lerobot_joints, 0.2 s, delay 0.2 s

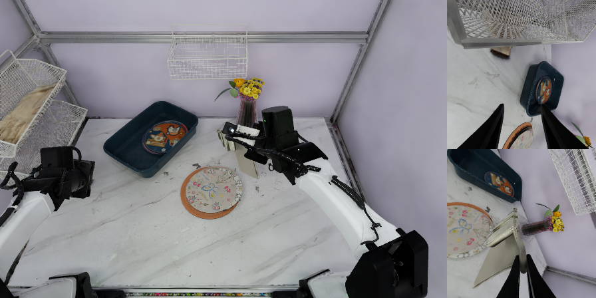R joints 21 77 68 -25 -4 -54, 381 -142 270, 75 35 -56, 66 -38 65, 9. L joints 6 66 45 -27 -6 -76, 325 353 161, 67 17 -73, 74 -17 65, 55. Camera -129 -74 824, 64 1 -76, 0 -100 0
{"right_j1.pos": 20.7, "right_j2.pos": 76.9, "right_j3.pos": 68.3, "right_j4.pos": -25.3, "right_j5.pos": -3.6, "right_j6.pos": -53.5, "right_grip.pos": 9, "left_j1.pos": 5.6, "left_j2.pos": 66.2, "left_j3.pos": 45.5, "left_j4.pos": -26.5, "left_j5.pos": -6.1, "left_j6.pos": -76.0, "left_grip.pos": 60}

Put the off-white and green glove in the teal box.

{"right_j1.pos": 25.9, "right_j2.pos": 85.5, "right_j3.pos": 70.5, "right_j4.pos": -5.8, "right_j5.pos": -1.7, "right_j6.pos": -62.5, "right_grip.pos": 0, "left_j1.pos": 5.6, "left_j2.pos": 66.2, "left_j3.pos": 45.5, "left_j4.pos": -26.5, "left_j5.pos": -6.1, "left_j6.pos": -76.0, "left_grip.pos": 60}
